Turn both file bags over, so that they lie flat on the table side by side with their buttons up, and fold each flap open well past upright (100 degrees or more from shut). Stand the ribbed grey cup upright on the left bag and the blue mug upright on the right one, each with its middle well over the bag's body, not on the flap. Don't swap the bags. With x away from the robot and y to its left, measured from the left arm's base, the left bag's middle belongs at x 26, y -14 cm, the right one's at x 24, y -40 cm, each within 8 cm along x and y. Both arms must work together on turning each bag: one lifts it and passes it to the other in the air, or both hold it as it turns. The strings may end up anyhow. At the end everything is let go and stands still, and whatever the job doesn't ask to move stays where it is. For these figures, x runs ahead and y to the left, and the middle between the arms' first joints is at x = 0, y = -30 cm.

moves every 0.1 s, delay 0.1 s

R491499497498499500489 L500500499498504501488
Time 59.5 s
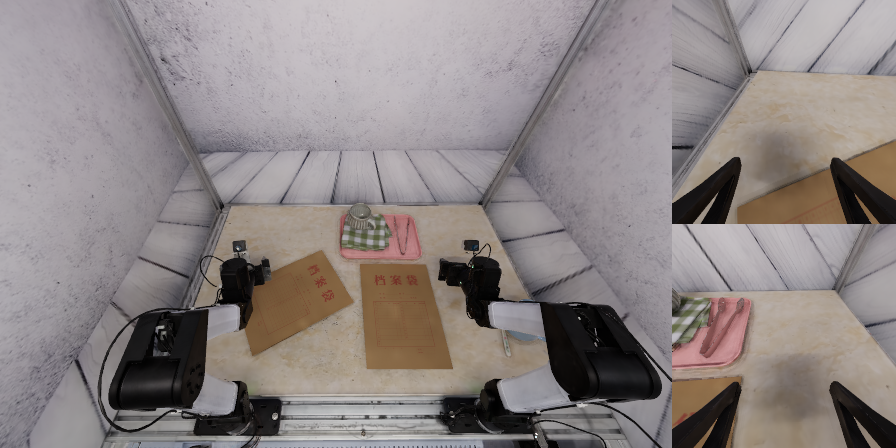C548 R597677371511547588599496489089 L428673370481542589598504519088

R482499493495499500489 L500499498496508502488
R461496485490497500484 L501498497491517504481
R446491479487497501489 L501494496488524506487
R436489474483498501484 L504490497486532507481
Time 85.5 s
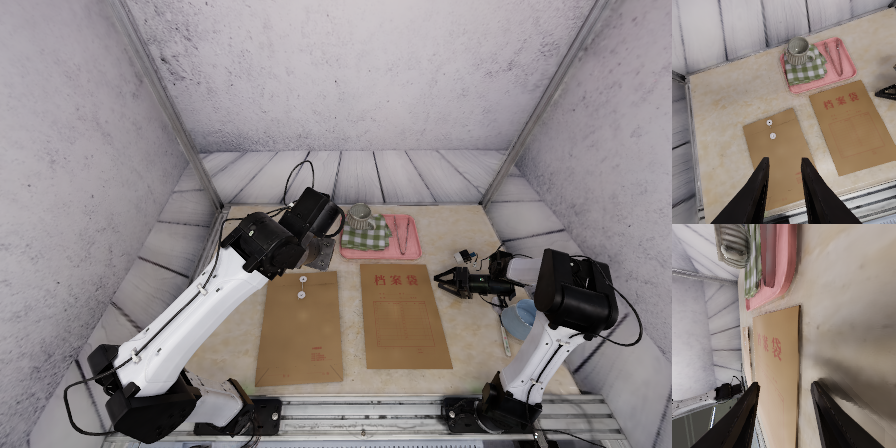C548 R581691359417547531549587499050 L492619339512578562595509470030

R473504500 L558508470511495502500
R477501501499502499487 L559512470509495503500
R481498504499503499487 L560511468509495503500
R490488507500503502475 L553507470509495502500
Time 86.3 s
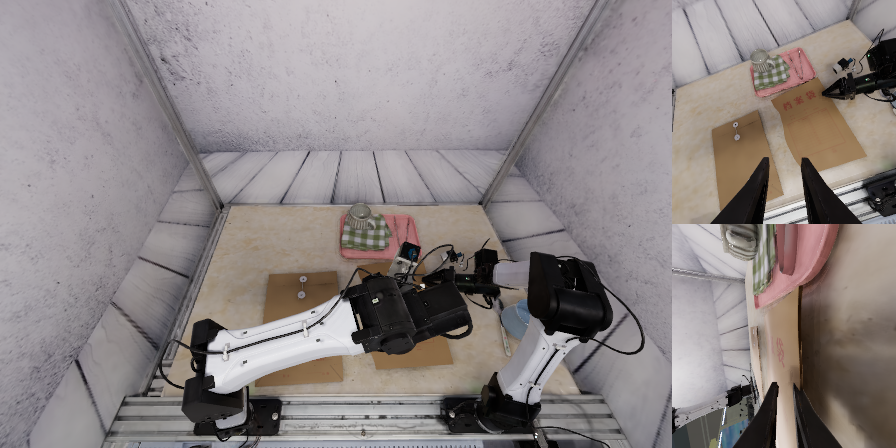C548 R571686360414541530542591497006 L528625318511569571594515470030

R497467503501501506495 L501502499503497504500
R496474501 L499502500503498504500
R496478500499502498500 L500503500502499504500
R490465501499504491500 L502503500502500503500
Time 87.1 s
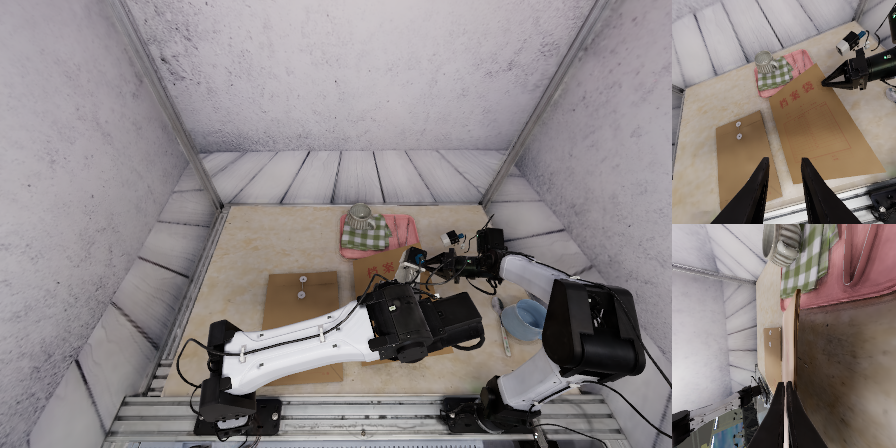C548 R560659361420550533554584502001 L528625318507568573594519473030

R480449504493519467500
R484466502491521466500
R488477501491523465500
R490481501493523464500
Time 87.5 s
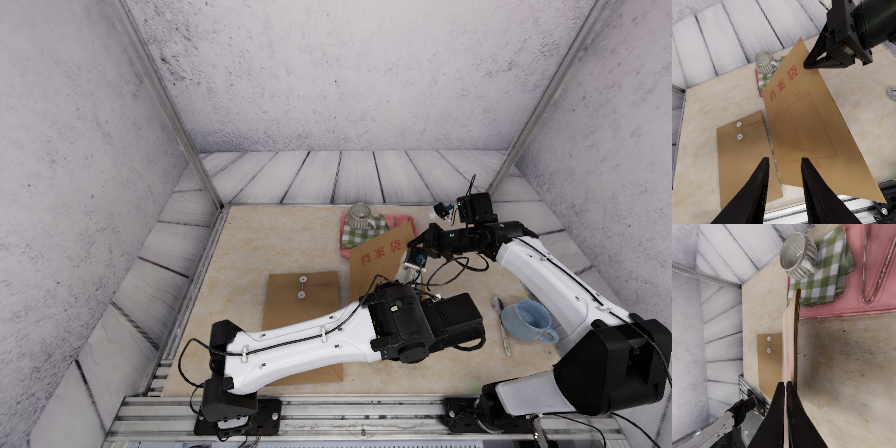C548 R547640361441571539576565498001 L528625318507567574594519474030

R492484504494524463500
R494487505495523463500
R497486504497523463500
R505489503498520469500
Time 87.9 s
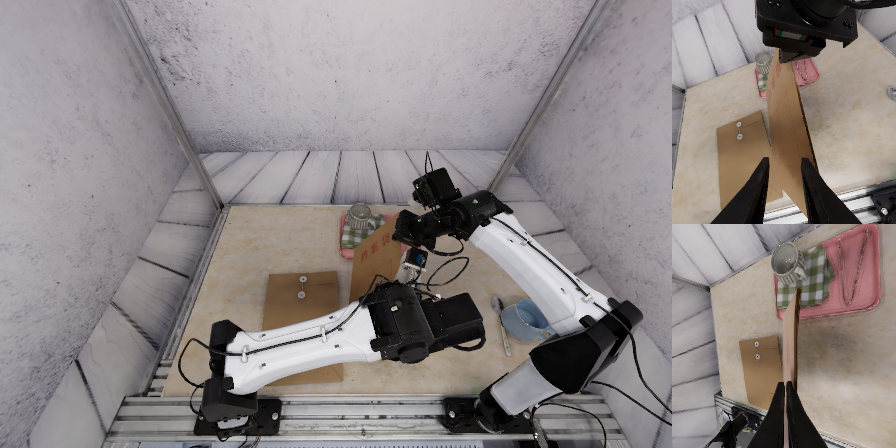C548 R535631361470586541592538487001 L528625318507567574594519474030

R512492501499518474500
R520498499500515482500
R521500501501512487500
R518501502502509492500
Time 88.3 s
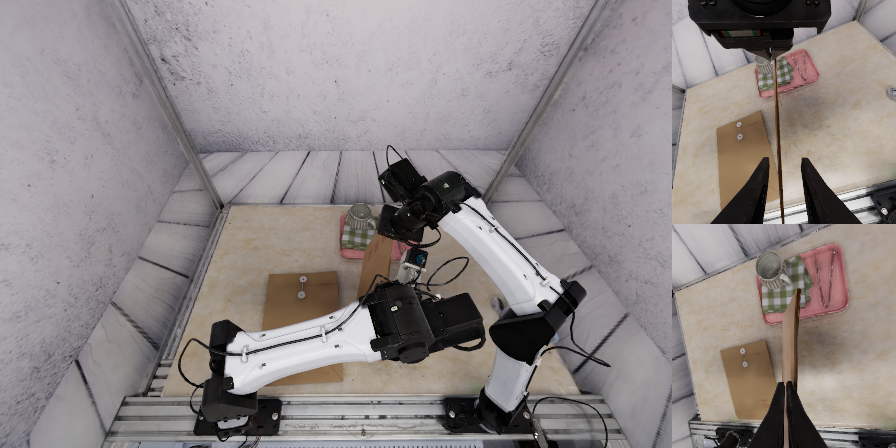C548 R535630360490591540596520479001 L528625318507567574594519474030

R513499506504508495500
R509497508505507496500
R508497508505506497500
R506497507504505497500
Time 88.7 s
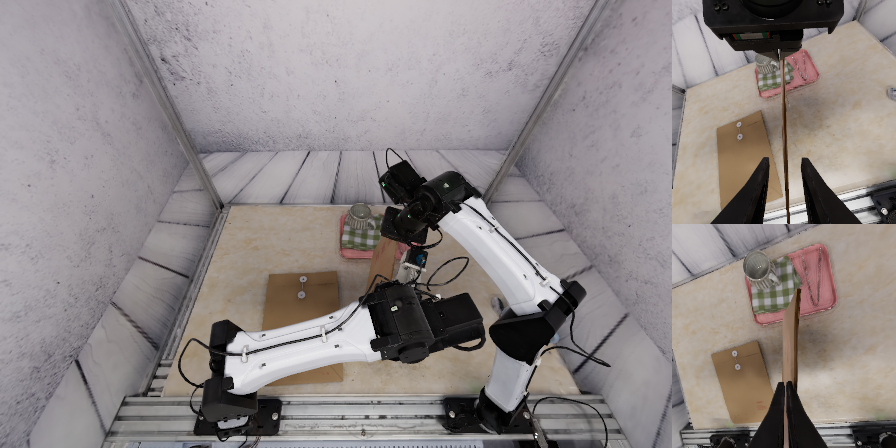C548 R537630360494591541595517475001 L528625318507567574594519474030

R504498506503503498500
R502498505502502499500
R500499504
R499499503
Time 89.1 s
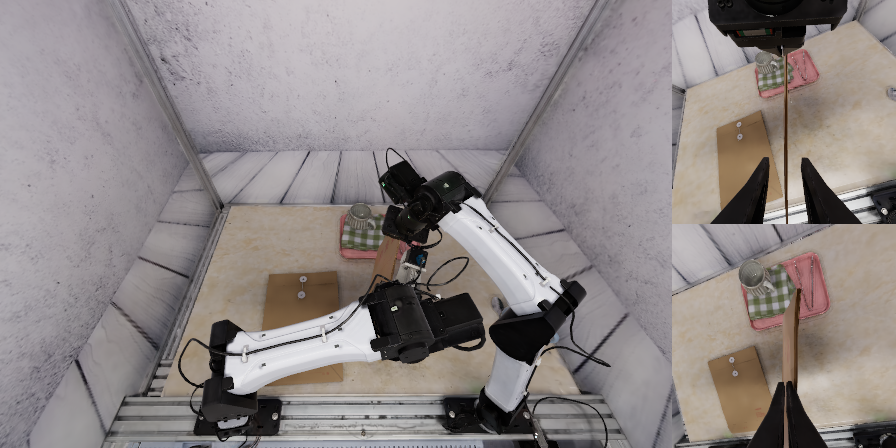C548 R539629361498590543595516472001 L528625318507567574594519474030

R498500501
R498500501
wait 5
L499504502
L498508505
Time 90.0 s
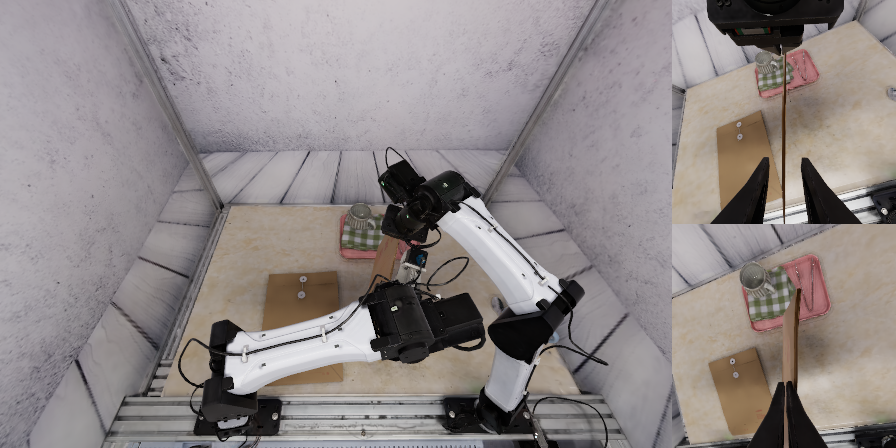C548 R539629362497590543595516472001 L528625318507567574595519474030

L498517510
L497524513
L497522515
L499517513
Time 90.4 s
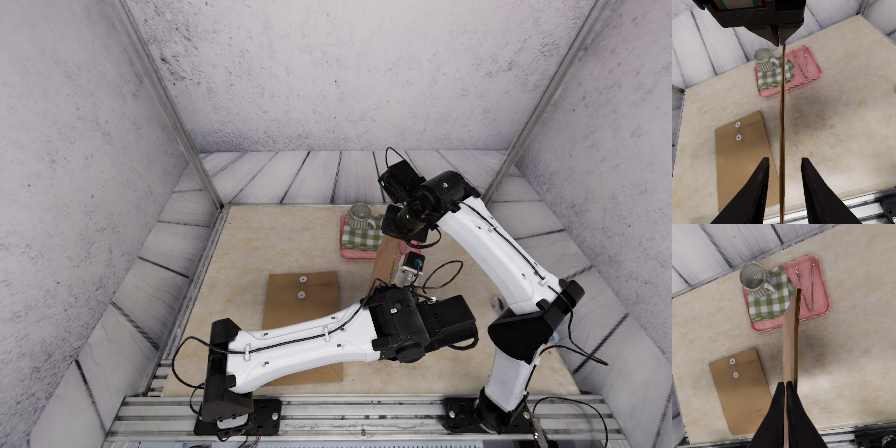C548 R539629362497590543595516472001 L528631321505567574594521474030

L502507507499501497500
L502502503499501497500
hold
hold
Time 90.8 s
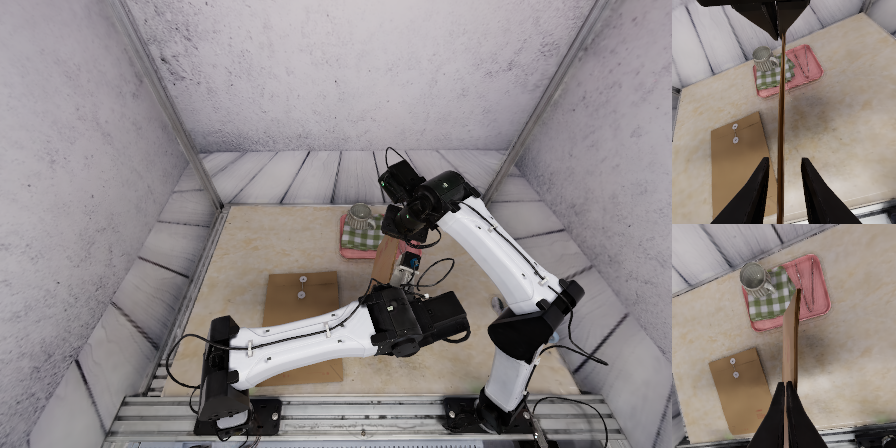C548 R539629362497590543595516472001 L528634323506567574594520474030

L498500500499501499471
L497500500499501499471
L498501500499501500488
L501502499
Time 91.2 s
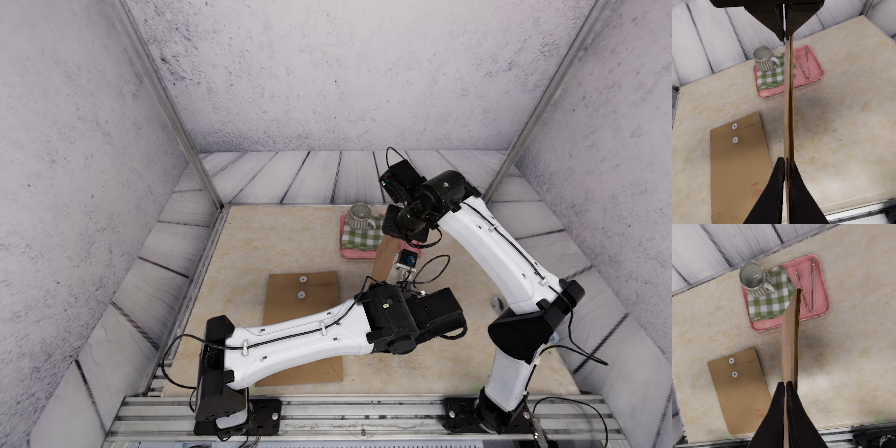C548 R539629362497590543595516473001 L527634324507567574595518475001

L502502500
L502502499
R499500499500500500530 L502502500
R499500499500500500530 L502502500
R502494502504501499520 L501502500
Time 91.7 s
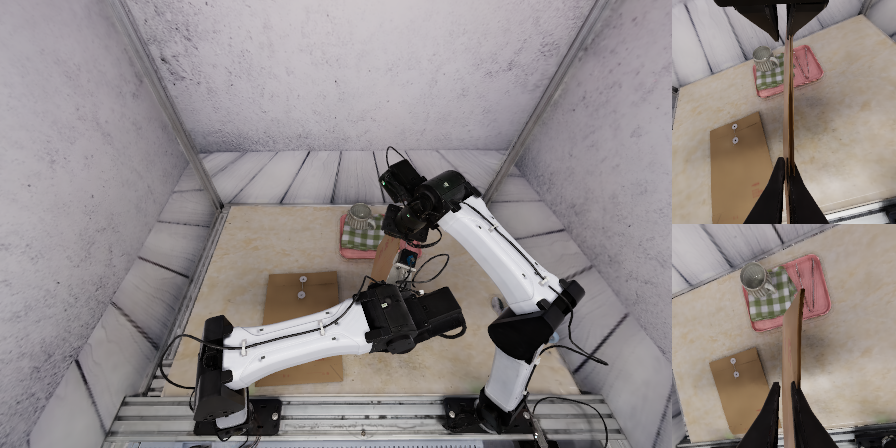C548 R538629362497590543595517473029 L528634324508568573594519473001

R505488505508501497500
R511479512514499494500 L502503498499497496500
R516470517519496492500 L505505495498496492500
R522471525519486490500 L511509489494493483500
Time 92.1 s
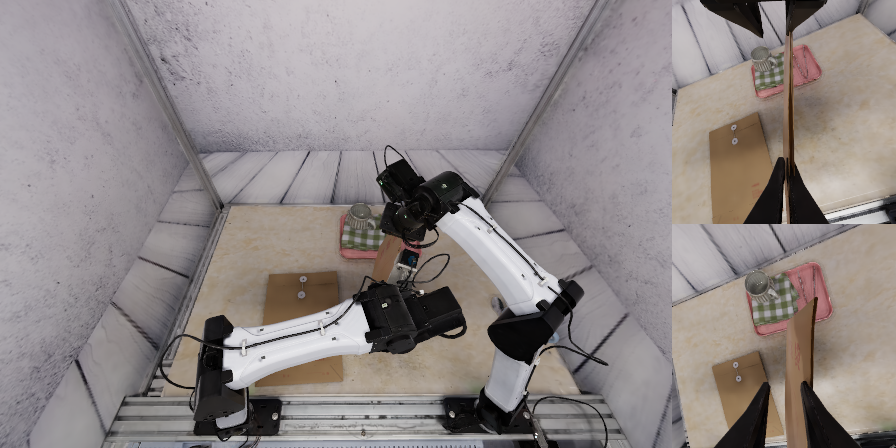C548 R538628364498587548595517473030 L528634323508568573594518473001

R524473530519477489500 L518511483492490475500
R524480536516468488500 L523510478489488467500
R521487538513462488500 L526506476488486462500
R513495538511459489500 L527502477488485458500
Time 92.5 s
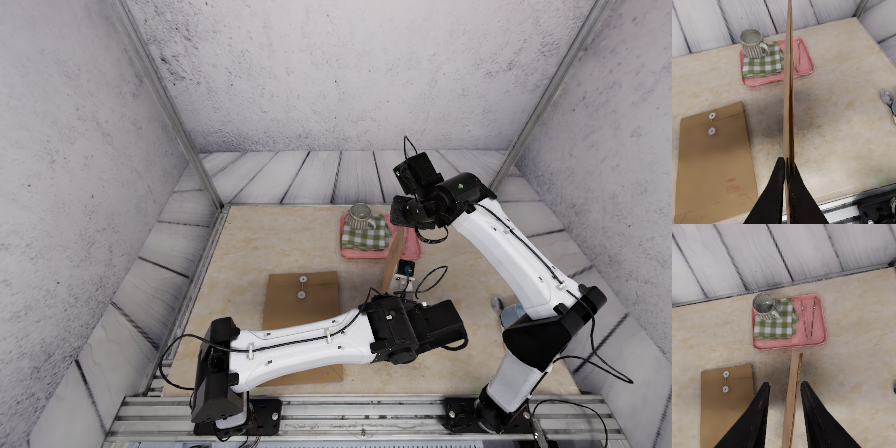C548 R545624375493580560599511497030 L533642318516571568598496480001

R507503536510457490500 L528500478488484456500
R498523535510460492506 L523507481488486455500
R491541537509463495506 L518512484489488454500
R485560539508467497507 L507524490491492453500
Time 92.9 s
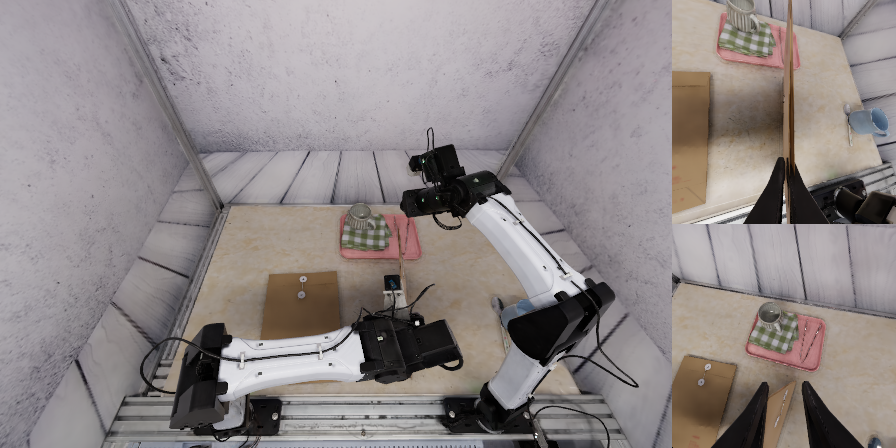C548 R549630385479577560595504530035 L536647312533567566592461494001

R483563542510469501500 L503535492492496452500
R483563544512472503505 L500543494494499453500
R484560544513473504500 L499547495494501455500
R484553541513476504500 L502544495495503463500
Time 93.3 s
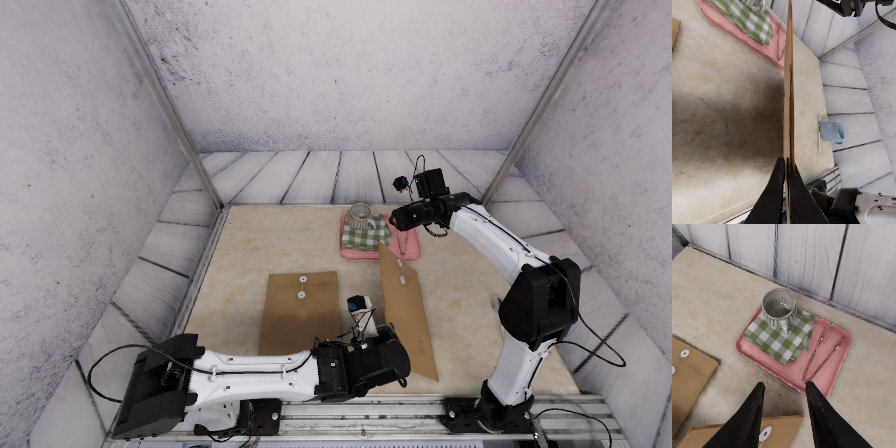C548 R546652394466576555587504549041 L531659311553551568569428500001

R484549537513478504500 L501538496496504469500
R486541527511484503500 L505526495497505479500
R487535520509488502500 L505519494497506487500
R490524513507492502500 L507509494498506493500
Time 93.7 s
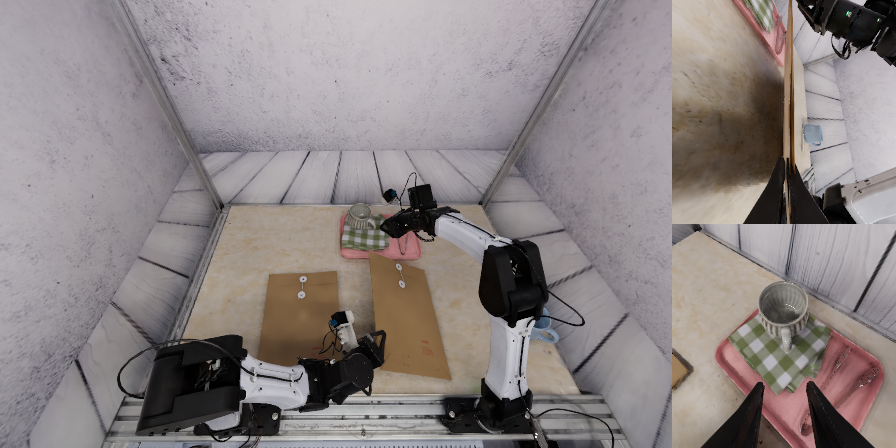C548 R541672405454572553577504563041 L528671311565533569545411501001

R493516510506494501500 L506506494498505497500
R496508505504495501500 L506504495498505499500
R499505502503496500500 L505503495498504499500
R500504500502496500500 L504503496498503500500
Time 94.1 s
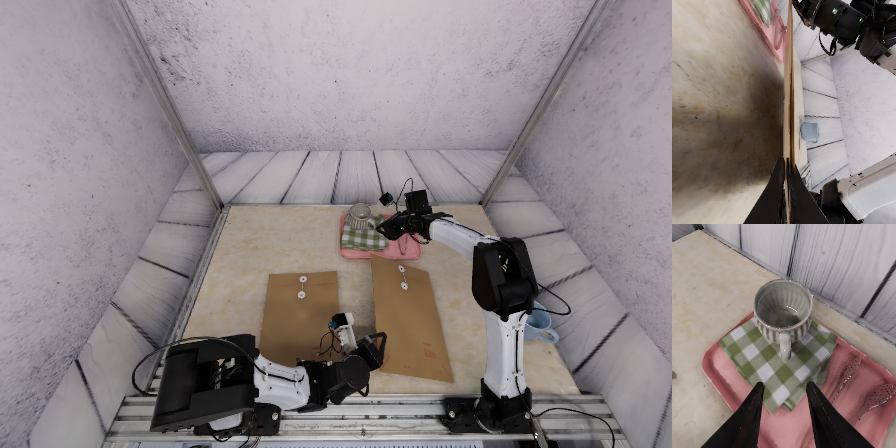C548 R540675408452569554576502565041 L529672311567532567542409500001

R500505499501496500500 L503503497498503500500
R501506499501497500500 L502503498
R501506498501497500500 L502503498
R500506498500497500500 L501503498
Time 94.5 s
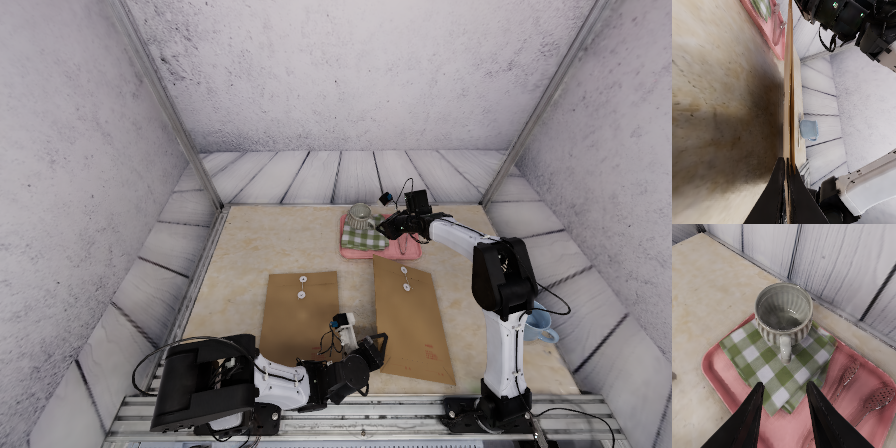C548 R540675408451568555576501565041 L530672310568532566542409500001

R500505498 L500503499
L500503499
L500503499
R502499501 L500503499
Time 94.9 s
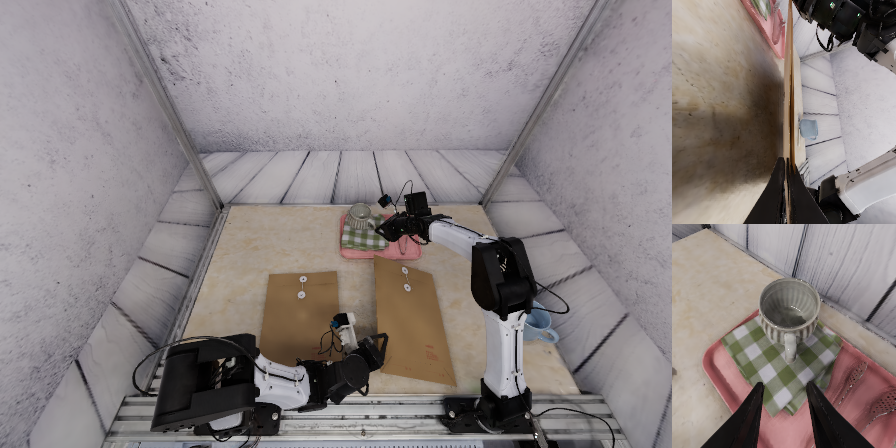C548 R539676407450568553574502568041 L530672310569532565542409500001

R502499501 L500503499
L500503499
L500503499
L500503499
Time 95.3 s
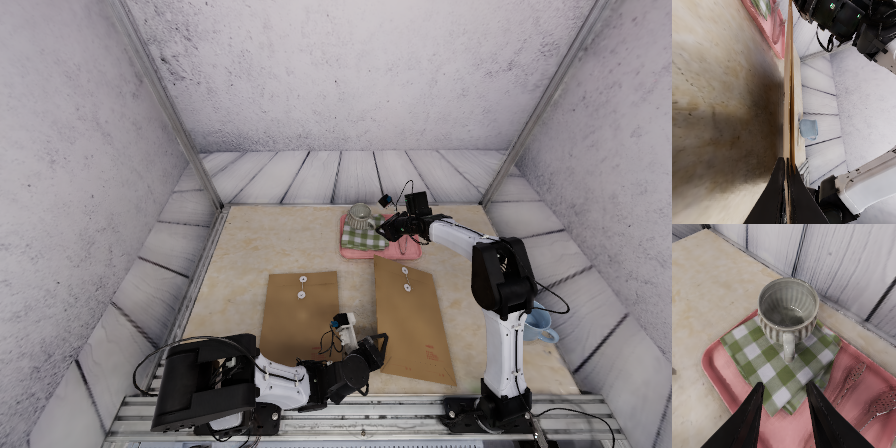C548 R539676407450568553574502568041 L530672310569532565541409500001

L500503499
L499503500
L499502500
L499502499
R496506506 L500502499500500501515
R493513512500502500500 L500503499500500501515
R486522520 L498506501500501501526
R483526525 L496504504501500499515
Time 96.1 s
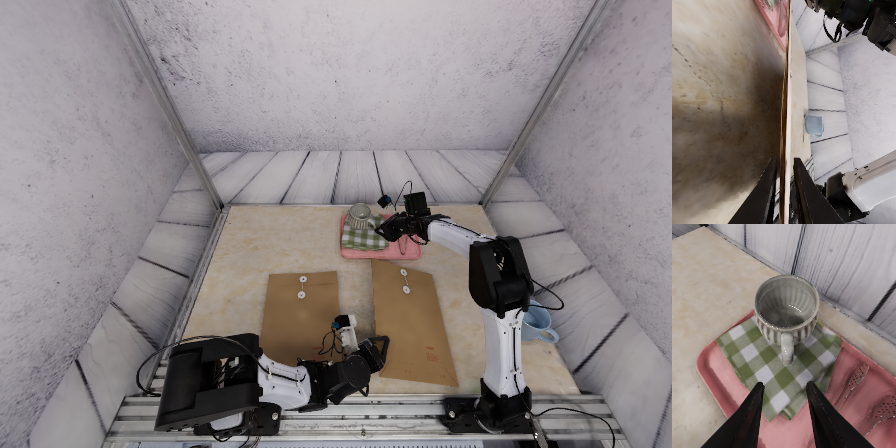C548 R539681410450569553574502567041 L530677308570537561546411502021

R484519523502502500500 L494512505500503500521
R485509517502502500500 L493518507499505501513
R491498510503502500500 L496517507498509502515
R495492508503502500500 L501512505498512501509
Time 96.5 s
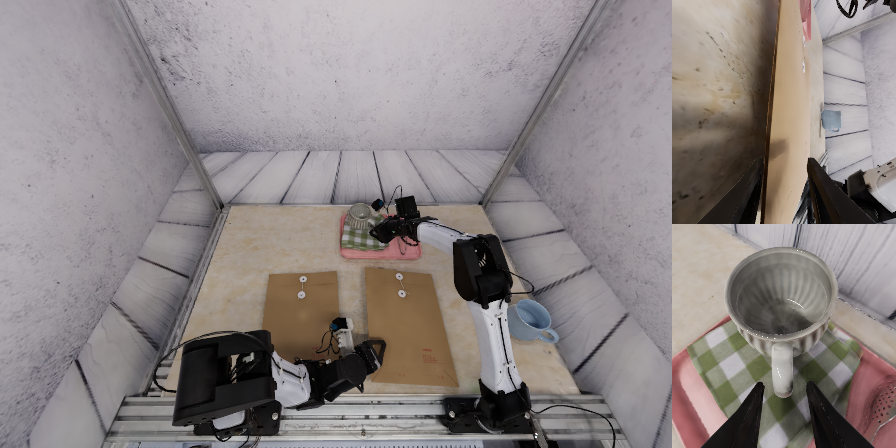C548 R535688414451570552574502567041 L525689308568549554555417505045

R497492506503502500500 L497500503499511499505
R497493505502502500500 L489495502500510499500
R497493505 L474491502501508502500
R497493504 L465487504501506504500
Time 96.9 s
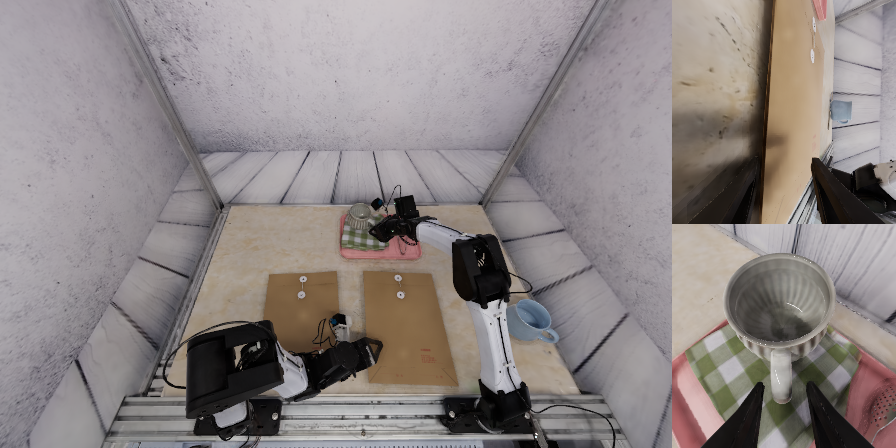C548 R535688415451569553574502567041 L524691309573552544556417504050

R497495503 L457473510502504504500
R498498501 L456458515504503503500
R499498501501501500460 L447459524503503509494
R500498501501500500460 L437473527500505518494
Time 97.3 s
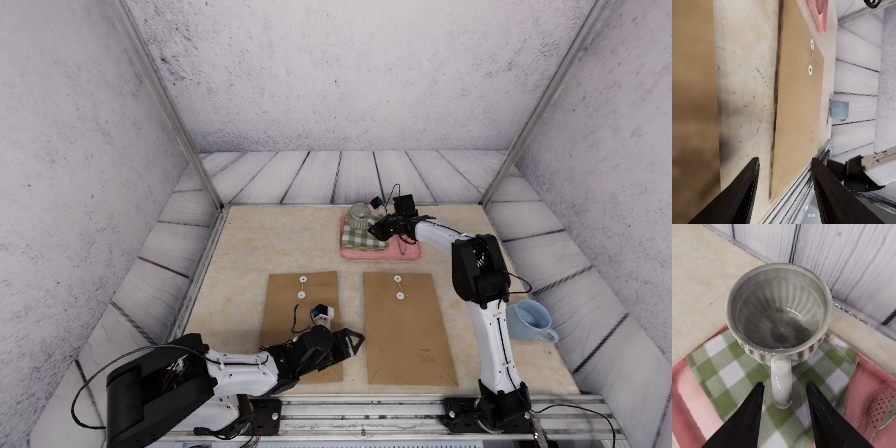C548 R534687416452569554575501566031 L510682313573554542557418505049

R500498501501500500481 L428491530496507528493
R500498501501500501487 L426497526494510532500
R500494501501500501487 L426496522494513532493
R500490501501500501487 L426494521494514531495
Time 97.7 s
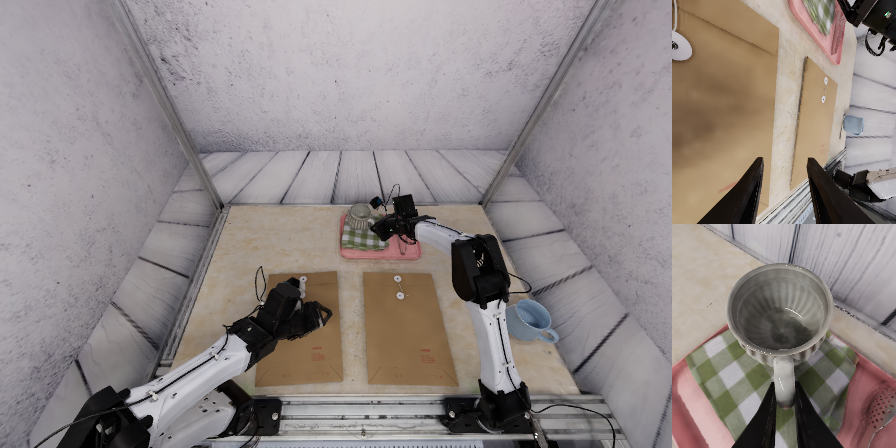C548 R534687416452569554576501566014 L484675328556573539575436512039

R500480501 L426493522495515531493
R500469501 L425491524495515531500
R499457498 L425488527496515531494
R497445496 L422487530497514533500
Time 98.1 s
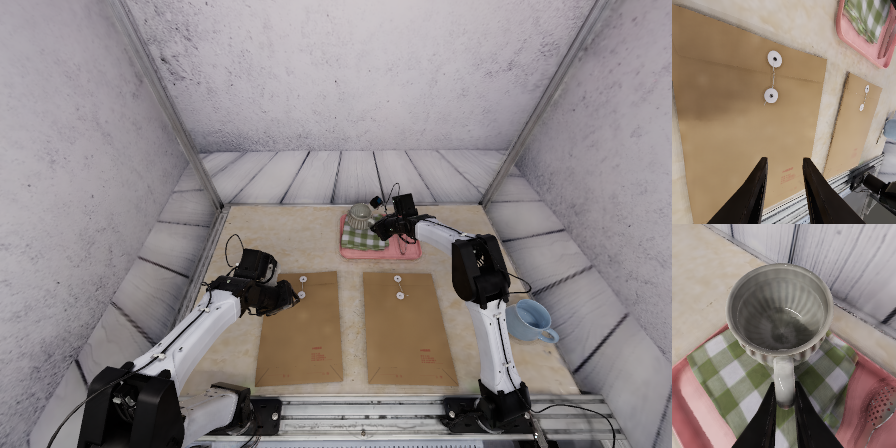C548 R534686415453570553576502565014 L464673336540587528588455513032

R489438485504498502490 L419487531497513534493
R482431474505498502490 L417487532497513535495
R471431457508496503490 L427488527497511531500
R464437444509495504490 L437488522498510527500
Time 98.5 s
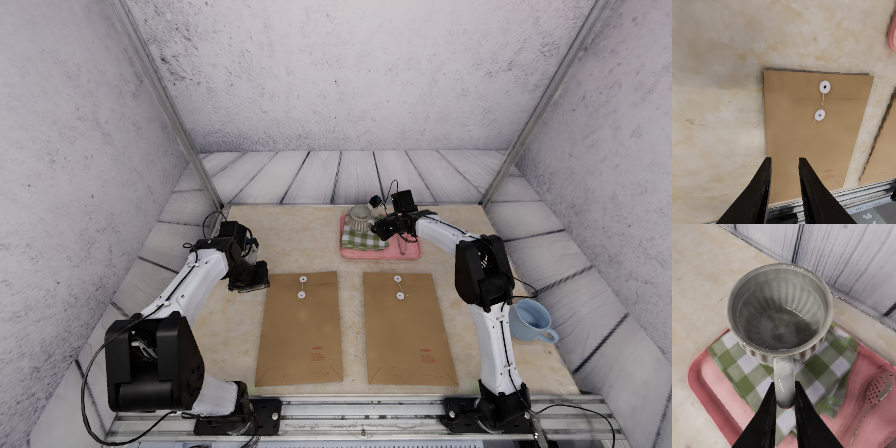C548 R532680407455575549576503565014 L439669348516597518598483507025

R460450436509495505490 L459490511499508520500
R459459438510496505490 L474492505501506515500
R460465441511497506490 L484493503502504511500
R461468443512498507490 L487493505503502509500
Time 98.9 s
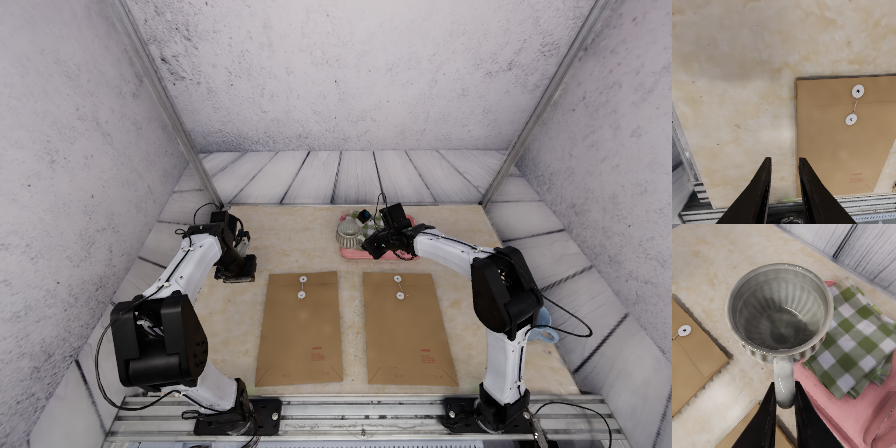C548 R521677384453577544571503570014 L432669350507599514600493502025

R461467445512499508490 L488492506504501508500
R460467446513499509490 L489492507504501507500
R459467446512500509490 L490492507504501506500
R459468446512500510490 L493493506504501504500
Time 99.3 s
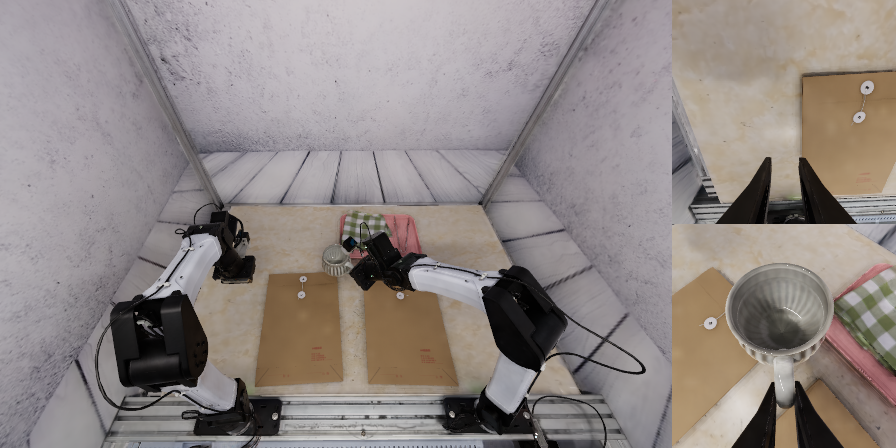C548 R510679359452577541567502574014 L431669349503599513600497501025

R460470446511501510490 L496494505503500502500
R461473446510501510490 L498496503
R462476449509502510490 L499496503
R464479452509503511490 L500497503
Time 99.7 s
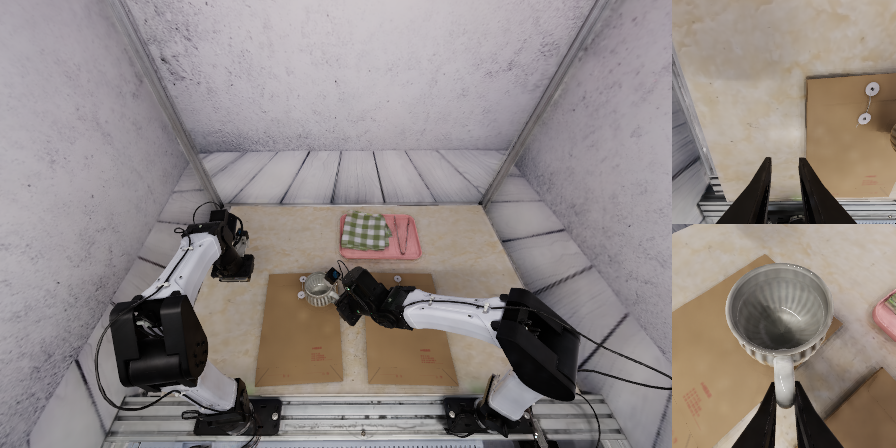C548 R499680334449577539561500579014 L429668350500599514600500500025

R467484457508504511490 L500497502
R469488462508505511490 L500497502
R473491472507506511490 L500498501
R475496479507506510490
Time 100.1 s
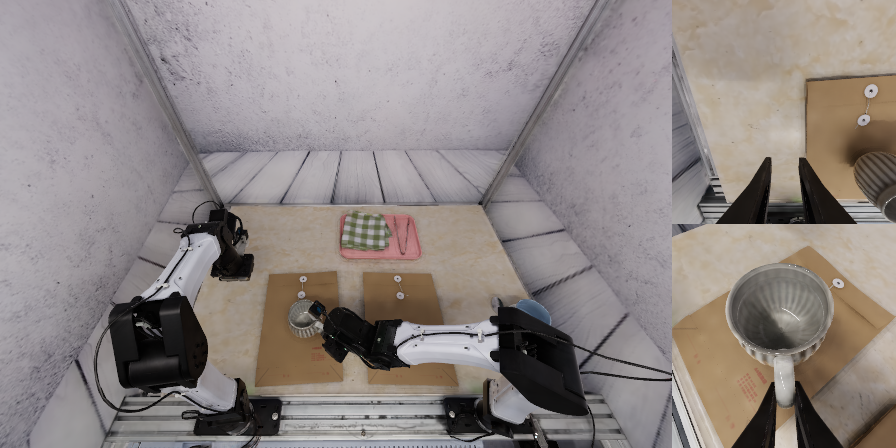C548 R488682313446575539558499582014 L429667351500599516600500500025

R482499489506507509490
R487498495505506508490
R491490503505506508490
R492485508505506508490
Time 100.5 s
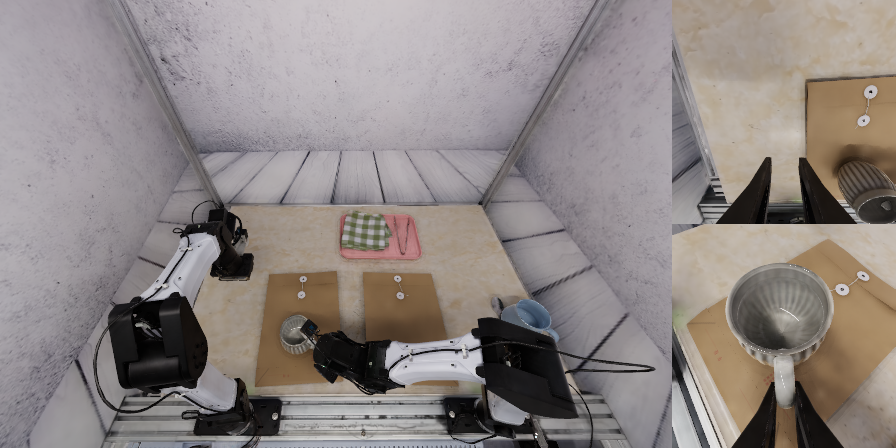C548 R485686307446574540559499581014 L429667351500599516600500500025

R494484510505505507490
R494485509505504507490
R493485508505503507490
R493485508505503507490
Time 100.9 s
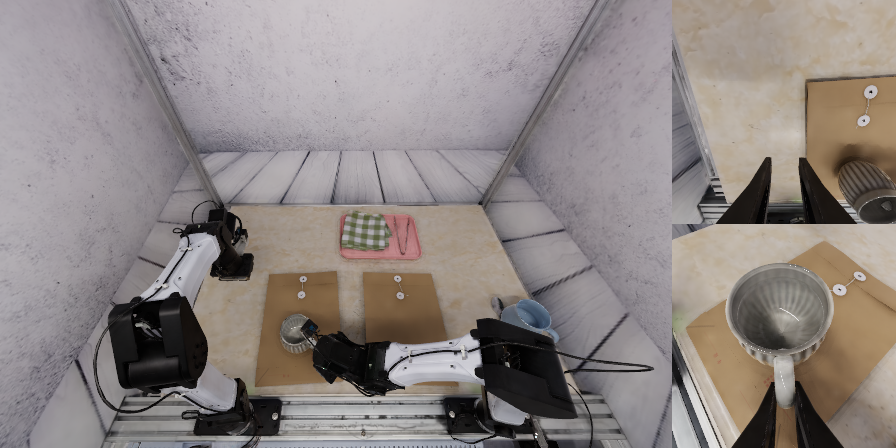C548 R485686307446573542561499579014 L429667351500599516600500500025

R494486507504502506490
R496489505503502505490
R498492503502501503490
R499494501
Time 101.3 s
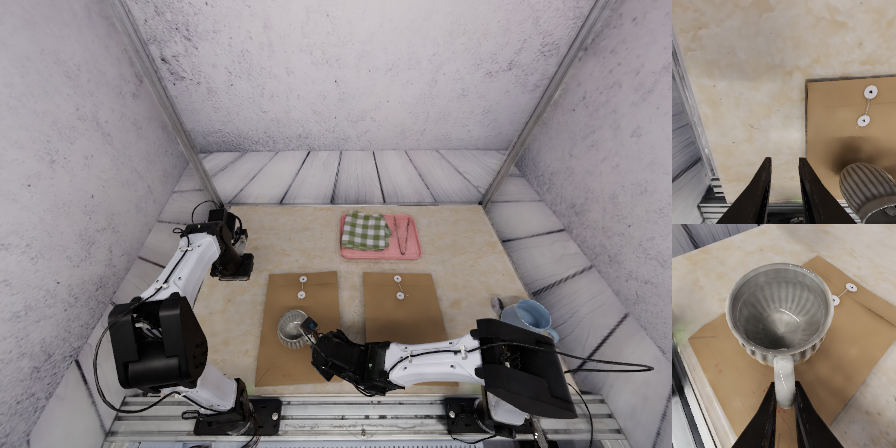C548 R484684309444569545562499578014 L429667351500599516600500500025

R500496500
R500496500
R500496499
R500496499
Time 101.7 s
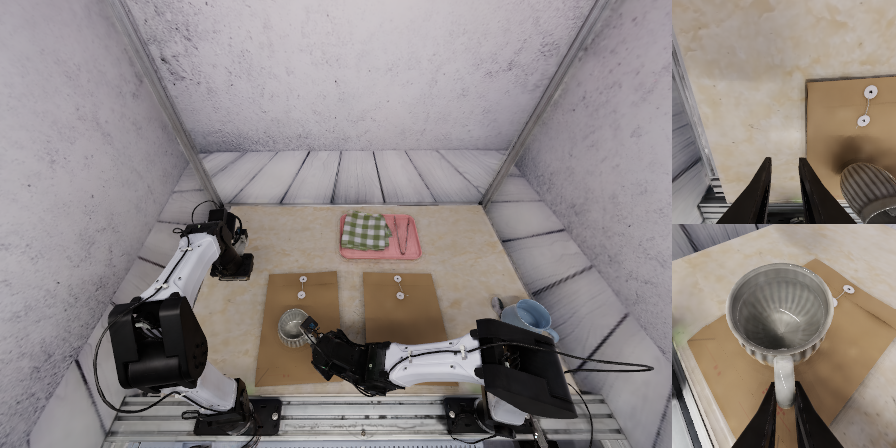C548 R484684309444569546563499578014 L429667351500599516600500500025

R500496499
R500497499
hold
hold
hold
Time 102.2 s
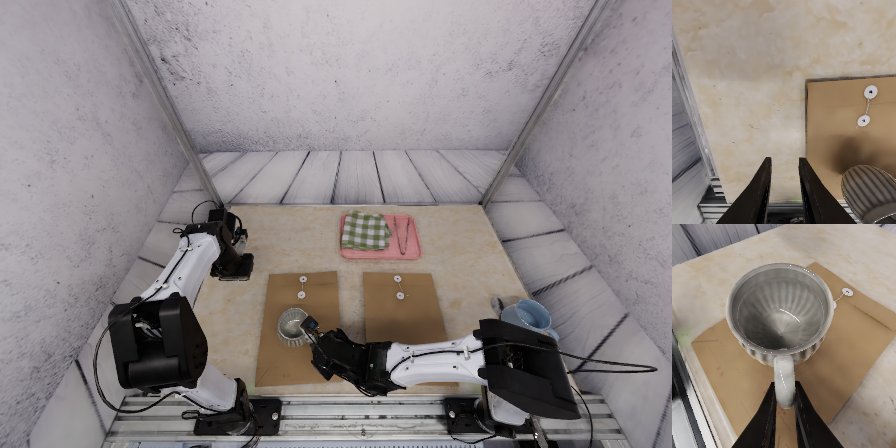C548 R484683309443568546563499578014 L429667351500599516600500500025

hold
R500506500
R500511500
R500516500
R499520500
R498520500
R498519500
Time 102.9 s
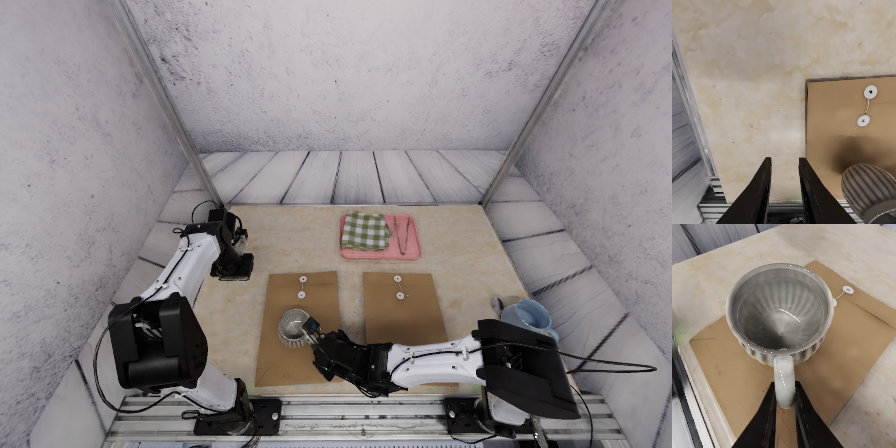C548 R484684309443567547563500578014 L429667351500599516600500500025

R498516500
R498513500
R498512500
R499513500
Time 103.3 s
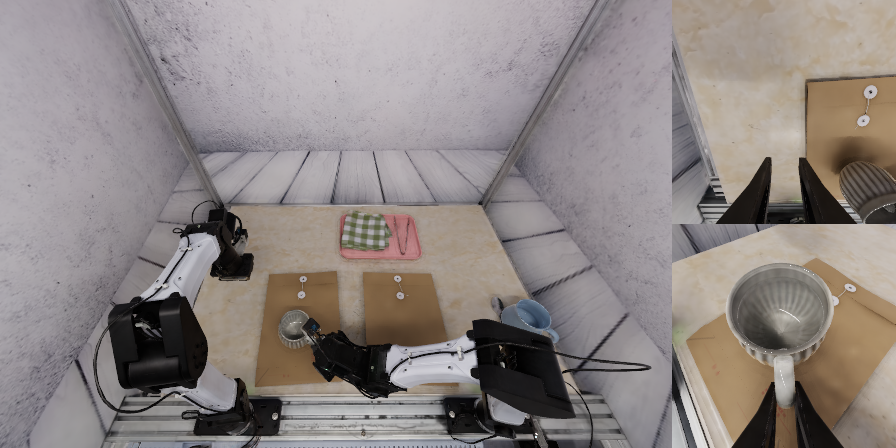C548 R484685309442567547563500578014 L429667351500599516600500500025

R499513500499500498527
R500512500499500498527
R501508500499499498521
R505512498498499495500
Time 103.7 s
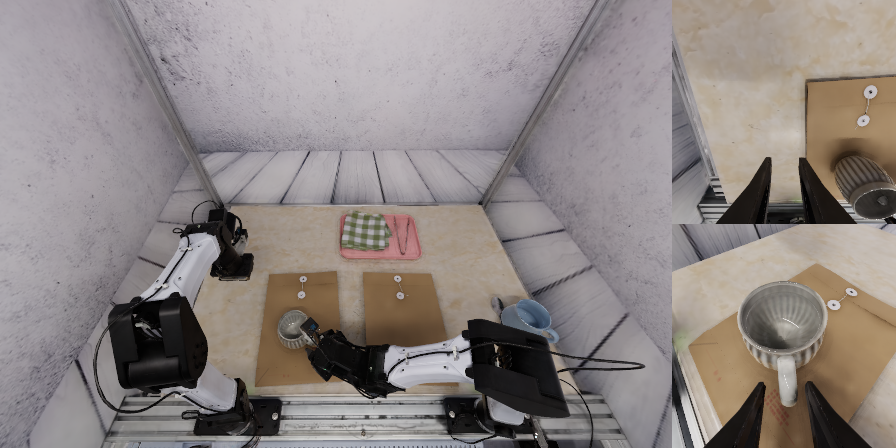C548 R482685310440564547563502578040 L429667351500599516600500500025

R510510495498499494500
R513505493498499494500
R522494491498500495500
R530485490498501495500
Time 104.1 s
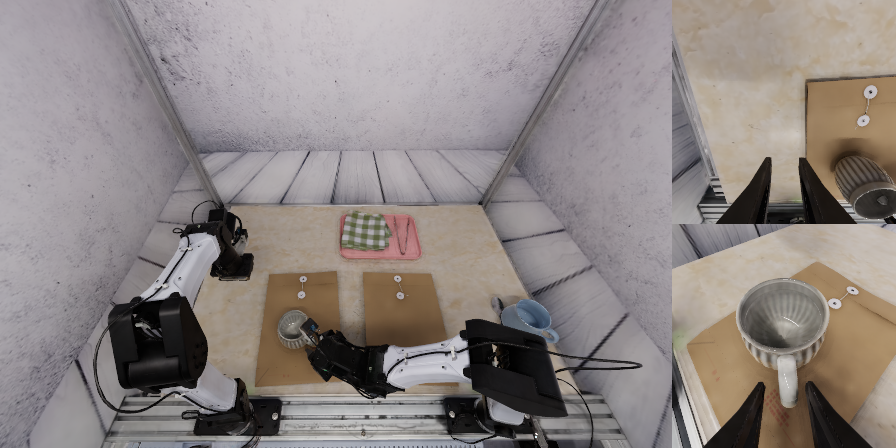C548 R483686309441566547563500578040 L429667351500599516600500500025

R545475501497505495500
R555471514497509495500
R569477534495513492500
R580485549493517489500
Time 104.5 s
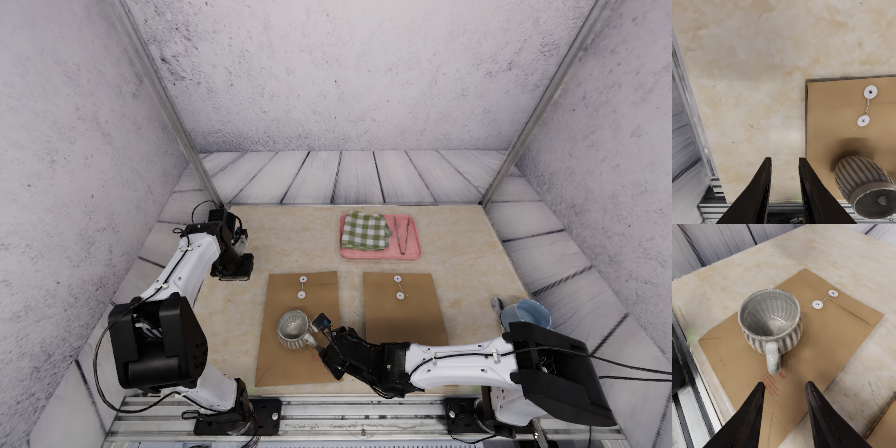C548 R492676311443566549566502575040 L429667351500599516600500500025

R587491551490518487500
R589495544489516487500
R590494534487515488500
R590492528487514489500
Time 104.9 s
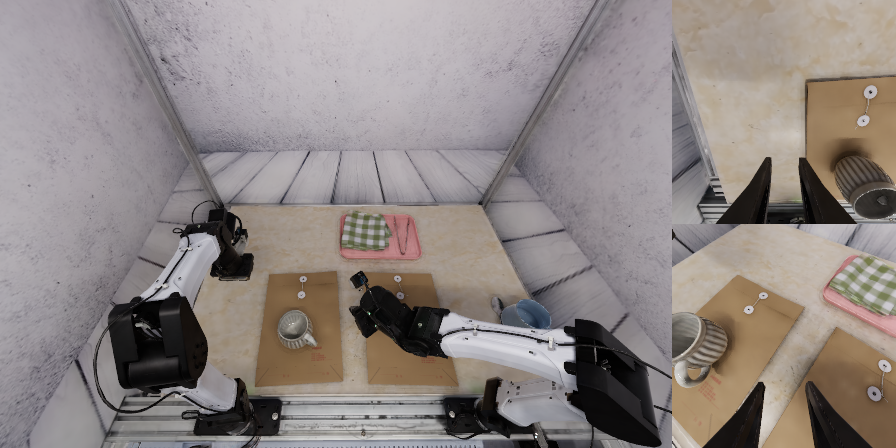C548 R521669335463572559585501552040 L429667351500599516600500500025

R591490521486514491500
R591489516486514493500
R593491507485515494500
R592493499484515496500
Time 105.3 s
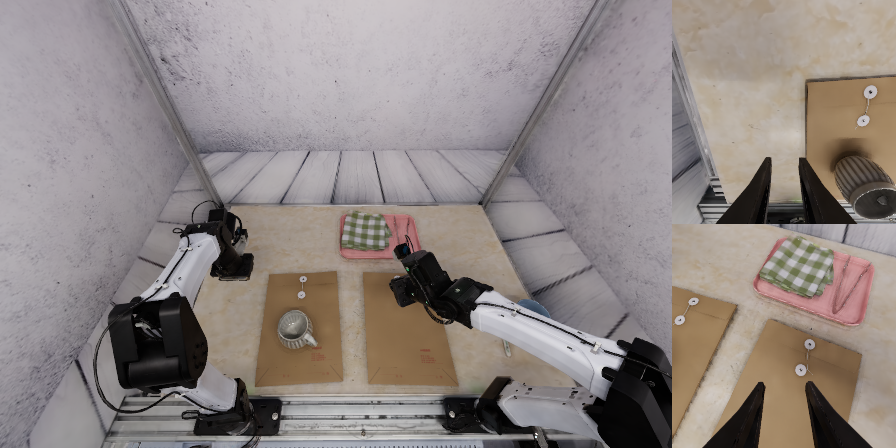C548 R547665347480578559595500532040 L429667351500599516600500500025

R592496490483516498500
R591498485483516499500
R589501476483517501500
R585503471484517503500
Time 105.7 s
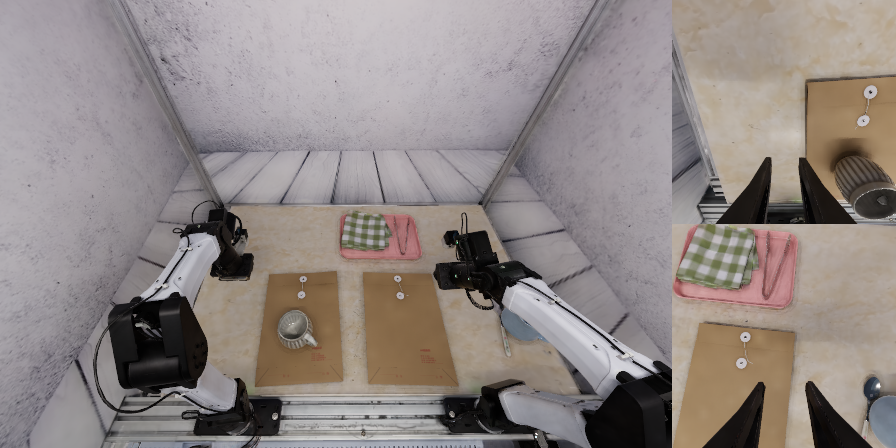C548 R581663351498585552600500504040 L429667351500599516600500500025

R581507462484517506500
R578509458484517507500
R565512456485515509500
R554513458487512510500
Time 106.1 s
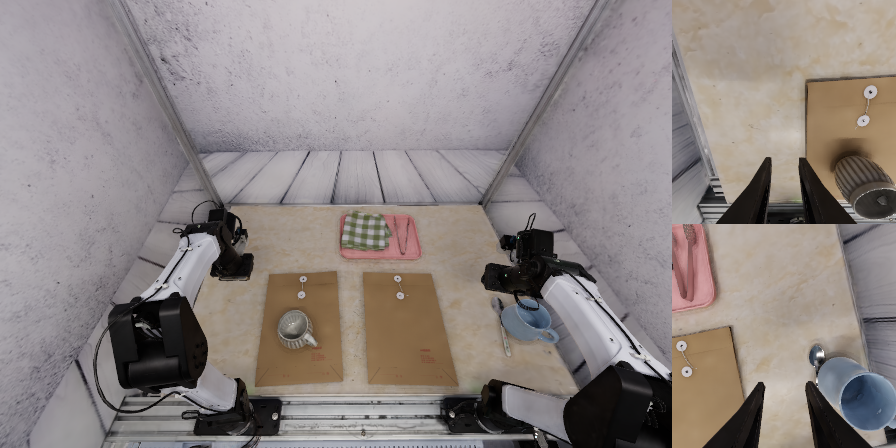C548 R617664342511591539596501471040 L429667351500599516600500500025

R533510465490507509500
R519506473493503508500
R503502483495499507500
R493501490497496506500
